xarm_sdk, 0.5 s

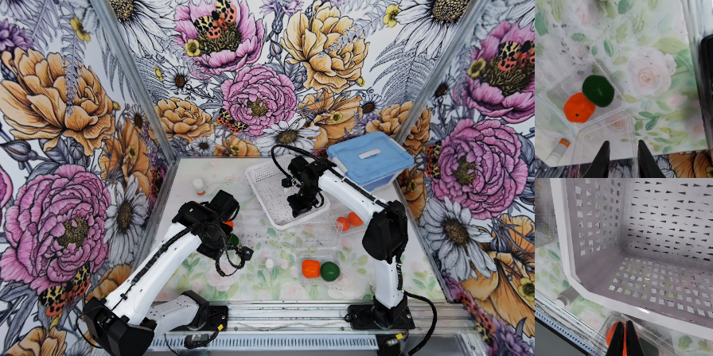R 315 -34 150, -9 25 -96, 50 -83 -26, 4. L 171 222 197, 15 0 -99, -91 40 -14, 25. Camera -120 74 891, 64 0 -77, 0 -100 0
right.set_servo_cartesian([315.1, -34.0, 149.8, -164.9, -2.6, 30.5])
right.set_gripper_position(36)
left.set_servo_cartesian([170.6, 221.6, 196.6, -172.2, 3.3, -113.5])
left.set_gripper_position(227)

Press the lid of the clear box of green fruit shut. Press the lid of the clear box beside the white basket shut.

right.set_servo_cartesian([299.9, -82.2, 156.6, -163.0, 0.6, 31.3])
right.set_gripper_position(28)
left.set_servo_cartesian([205.7, 279.6, 213.5, -173.3, 2.2, -108.7])
left.set_gripper_position(69)
